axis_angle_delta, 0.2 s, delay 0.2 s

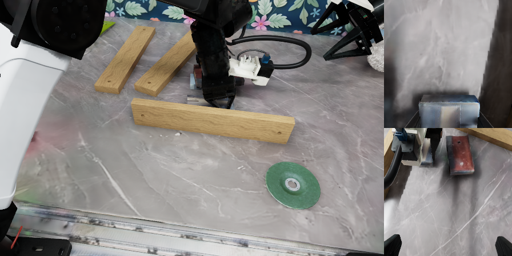R 425 -241 146, 3 73 -68, 100 4 9, 92. L 354 -37 23, 1 -27 -96, -100 -1 0, 51. Camera -104 28 419, 69 1 -73, 4 -100 2

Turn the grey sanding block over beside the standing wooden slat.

right position: -1.1 0.0 -0.4; rotation: 0.22 0.97 -0.05 4.7; gripper: 9.3
left position: -0.3 0.1 -0.1; rotation: 0.54 0.30 -0.78 1.3; gripper: 1.0
